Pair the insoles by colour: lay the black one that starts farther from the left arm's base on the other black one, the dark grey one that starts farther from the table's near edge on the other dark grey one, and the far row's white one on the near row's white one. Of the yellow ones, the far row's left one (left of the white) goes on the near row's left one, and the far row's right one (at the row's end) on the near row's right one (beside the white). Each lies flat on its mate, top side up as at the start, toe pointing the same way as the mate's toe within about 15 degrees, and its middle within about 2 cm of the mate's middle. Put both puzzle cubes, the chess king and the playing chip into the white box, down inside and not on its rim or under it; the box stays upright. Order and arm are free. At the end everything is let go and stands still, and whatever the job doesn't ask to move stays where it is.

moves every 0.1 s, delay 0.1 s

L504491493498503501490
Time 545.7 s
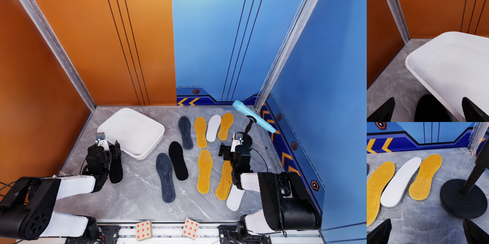C550 R564678362508541591600498492092 L401669360470533589596513527092

L509482486495506502490
L516481474493510503495
L521488466490513504500
L523505465486513505500
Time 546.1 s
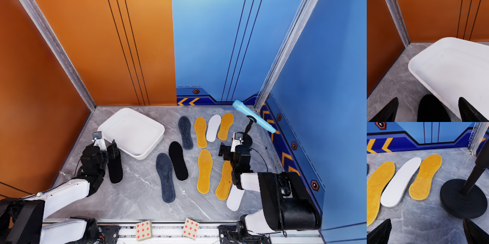C550 R564678362508541591600498492092 L404659354476531592597513521083

L524520461481514507500
L524525458479515508500
L520523463481514507500
L519522461481515507500
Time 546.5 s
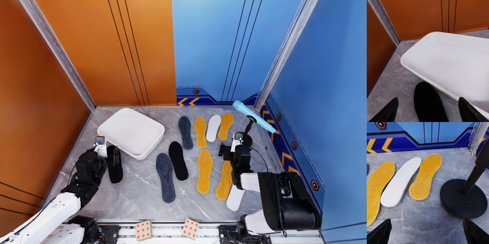C550 R564678362508541591600498492092 L411658344487540590598519506083

L521524459480516508500
L518519467484514506500
L519516466484515507500
L519513464483516507500
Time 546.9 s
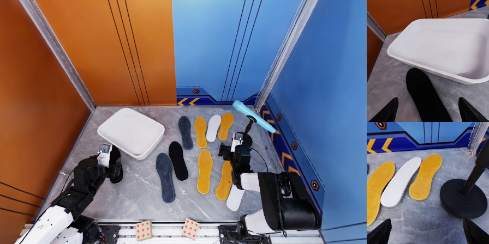C550 R564678362508541591600498492092 L417663335496553585597524490083

L516508471487513506500
L517502470488514505500
L517504466486515506500
L522505460484518507500
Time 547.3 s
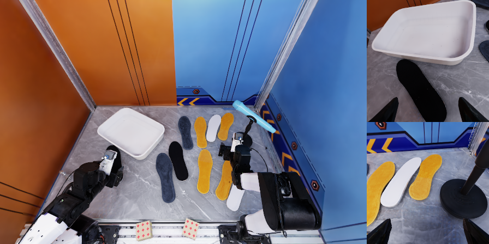C550 R564678362508541591600498492092 L423665326506562578593526472083

L522505457484519508500
L520507455483519508500
L518507455483518508500
L516507455483517508500
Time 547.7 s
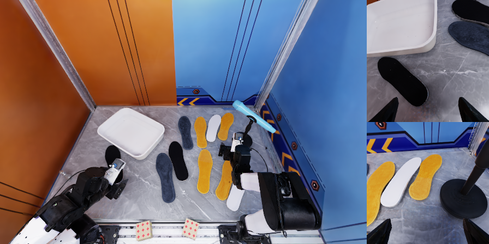C550 R564678362508541591600498492092 L433666313519575563580526445083

L516506455483517507500
L516506456483516507500
L516505456483515507500
L509503469487509505500
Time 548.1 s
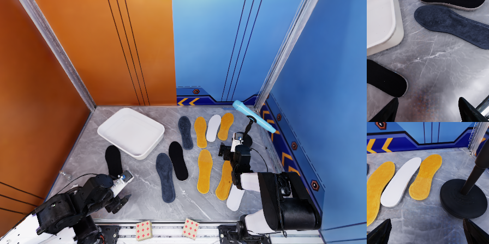C550 R564678362508541591600498492092 L440668301525584548566521428083

L508502469488508505500
L510502467488509505500
L511500471490508504500
L512500470490508504500
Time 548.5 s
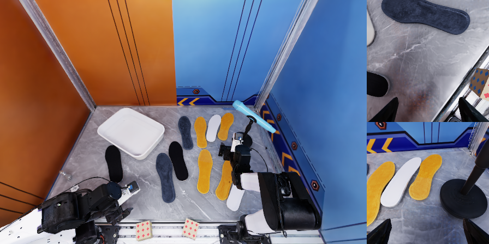C550 R564678362508541591600498492092 L446669291526591533553515416083

L513500468489508504500
L513499469490508503500
L513499469490507503500
L512499471491506503500
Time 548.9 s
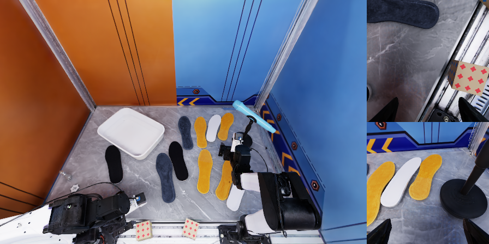C550 R564678362508541591600498492092 L451671283524595522544509410083

L512498471492506503500
L510497476493505502500
L506496485495502501500
L505496488496501501500
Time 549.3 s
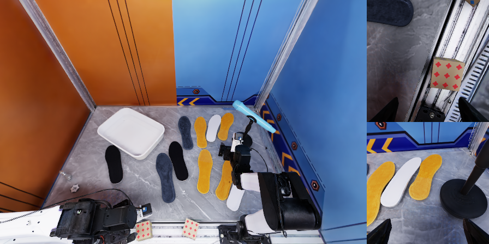C550 R564678362508541591600498492092 L455672275522597513536504407083

L505496488497501500500
L506496488497502500500
L506496490497501500500
L507495491497501500500
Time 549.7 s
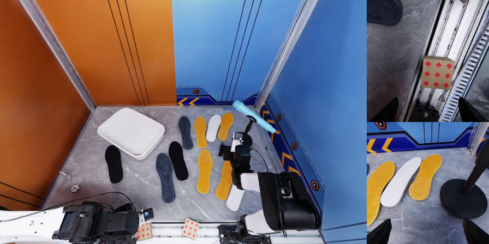C550 R564678362508541591600498492092 L456673272521597510534502406083

L507495491
L507495490498502499500
L506495492
L505495495
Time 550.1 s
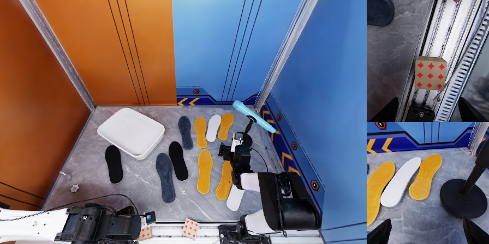C550 R564678362508541591600498492092 L458673269520598507531501405083

L504495498
L502495499
L502495499
L502495499
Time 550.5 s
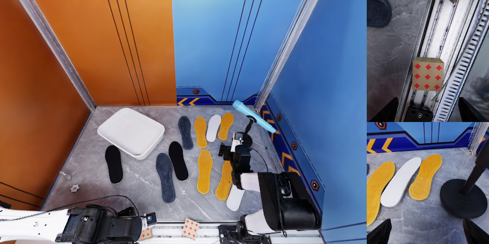C550 R564678362508541591600498492092 L458673269521597507532500405083

L501496499
L499498499
L498500499
L498500499
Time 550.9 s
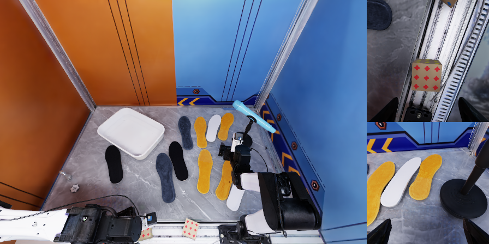C550 R564678362508541591600498492092 L459672269522597507532499405083

L498500500
L498500500
hold
hold
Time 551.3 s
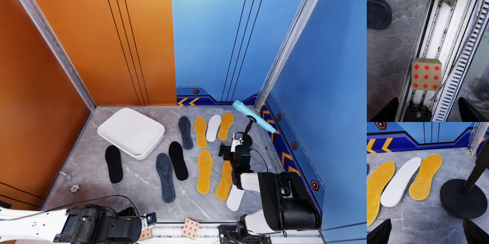C550 R564678362508541591600498492092 L459672268522597507532500405083

hold
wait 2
L505510504500501500500
L510519507500503500500
L511530507500505500500
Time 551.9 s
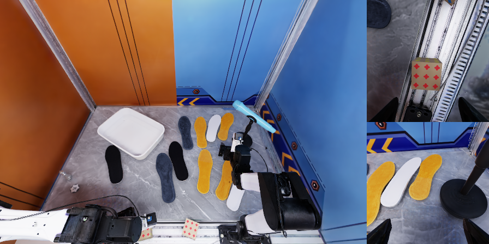C550 R564678362508541591600498492092 L459673269521598507531500405083

L509535506500506500500
L508533503500507499500
L509520502500505497500
L508517502500504496500
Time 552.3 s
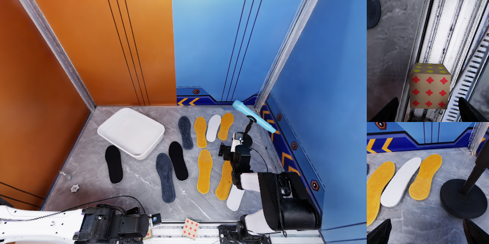C550 R564678362508541591600498492092 L461682270518598506527500404083

L505516502500502497500
L502519502
L501518501
L501514501
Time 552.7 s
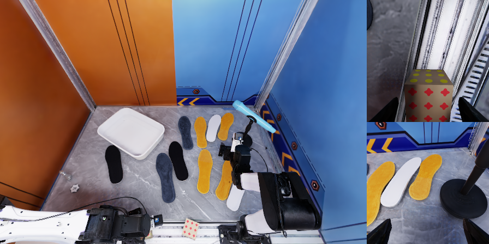C550 R564678362508541591600498492092 L462686270520598505527500404083

L501512501
L500513501
L499515501
L498515501
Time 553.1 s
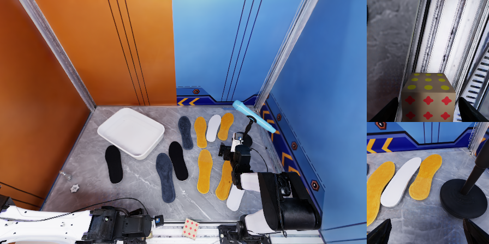C550 R564678362508541591600498492092 L462688270521598505527500404083

L498512501
L499508501
L499507501
L498507501
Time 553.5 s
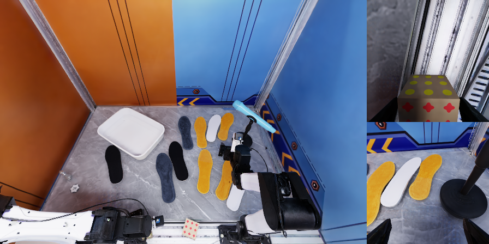C550 R564678362508541591600498492092 L463689270521598506526500404083

L497507501
L497507501
L497506501
L499503501
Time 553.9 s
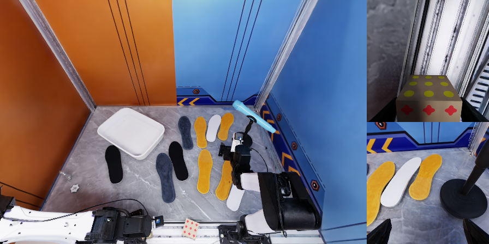C550 R564678362508541591600498492092 L462691270521598505526500403083

hold
hold
hold
L499500500500500500460
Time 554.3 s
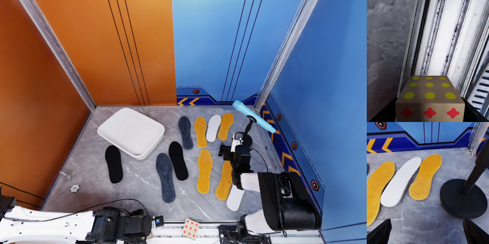C550 R564678362508541591600498492092 L462691271521598505526500403083

L499499500500500500460
L499499500500500500460
L500499500500500500460
L500499500500500500460
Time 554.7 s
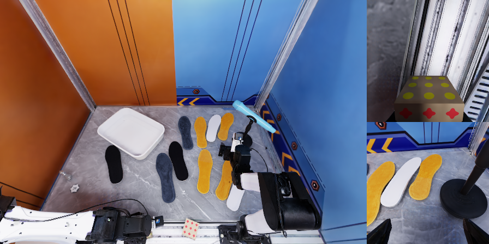C550 R564678362508541591600498492092 L462691271521598505526500403054

L500499500500500500460
L500490500
L500481500
L500465502
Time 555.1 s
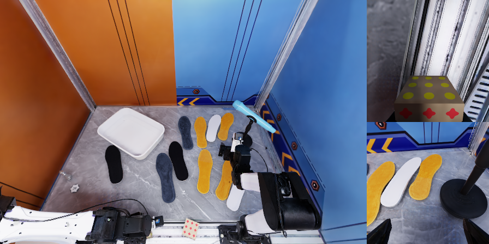C550 R564678362508541591600498492092 L461690270520598505526500403054

L502452503
L498443515500497499490
L489443526500494501490
L481457535500493503490
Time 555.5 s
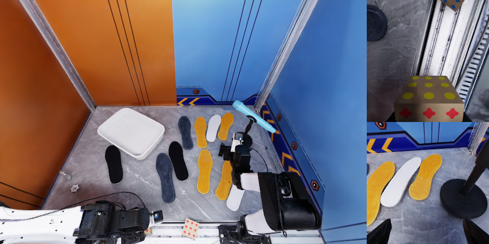C550 R564678362508541591600498492092 L463674276525597507531499405055

L478471536500494504490
L478482534500496504490
L486487520
L491489522500500500490
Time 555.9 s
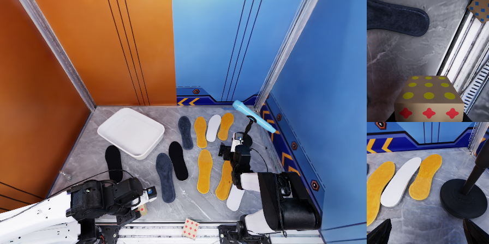C550 R564678362508541591600498492092 L456667289520597510543501410055

L493490527500498499490
L491490538500494499490
L496491528501497498490
L498491528501497497490
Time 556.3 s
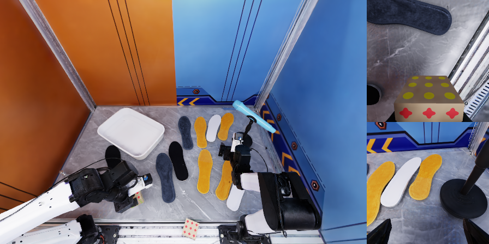C550 R564678362508541591600498492092 L451666299518598511550501414055

L497491532502496497490
L496490542502493497490
L500490533503496496490
L501490534504496496490
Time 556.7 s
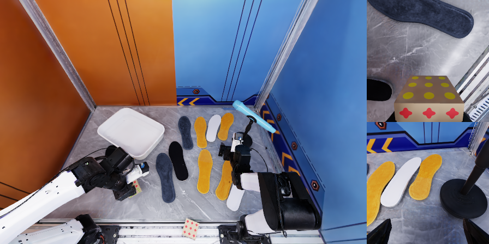C550 R564678362508541591600498492092 L447666308516598512558500419055

L500490537504494495490
L497489546503491496490
L500490537504494496490
L501490537504494496490
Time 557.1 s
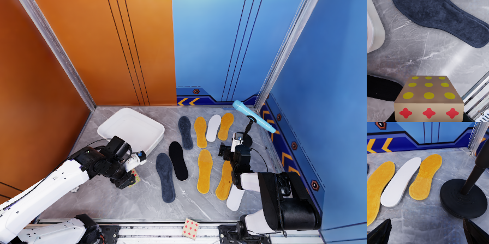C550 R564678362508541591600498492092 L443666319516598514566500425055

L499490539504493496490
L495490548504490496490
L498491538505493496490
L499491537505493496490
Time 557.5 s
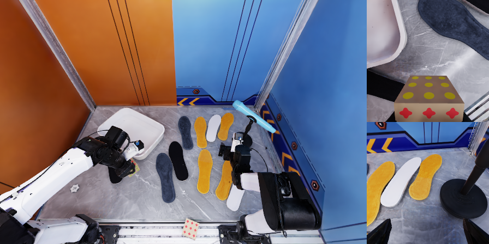C550 R564678362508541591600498492092 L440665330515597517573500432055

L498490540504492496490
L495489549504489496490
L497491540504491497490
L497491538504491497490
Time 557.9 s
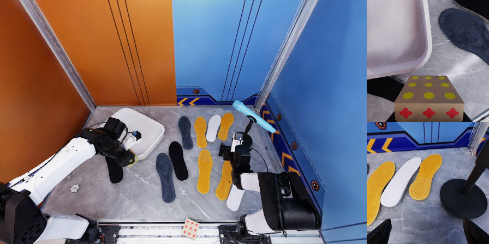C550 R564678362508541591600498492092 L437664340515597519579500439055

L496491540504490497490
L492491549504488497490
L495493538503490497490
L495493538503490498490
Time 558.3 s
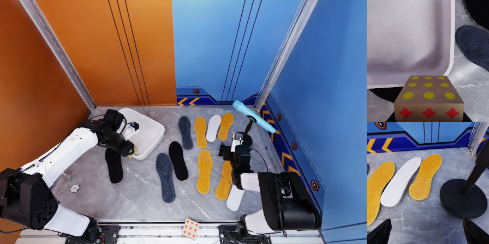C550 R564678362508541591600498492092 L433664351514597522585500447055

L494493540503490498490
L491492548503488498490
L492495536503490498490
L492498534502491499490
